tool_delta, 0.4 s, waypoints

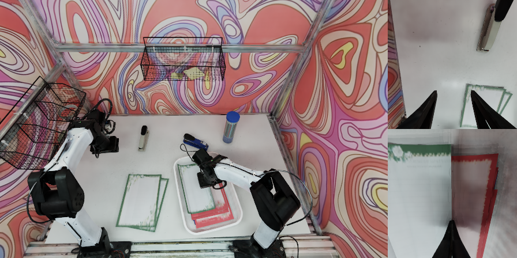R 69 850 372, -5 98 18, 97 0 24, 1. L -386 740 480, -3 97 24, 99 1 10, 60. Camera 883, 0 77 64, 100 0 0

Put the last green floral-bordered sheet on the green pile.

R503505423509496500499 L500500500500500500499
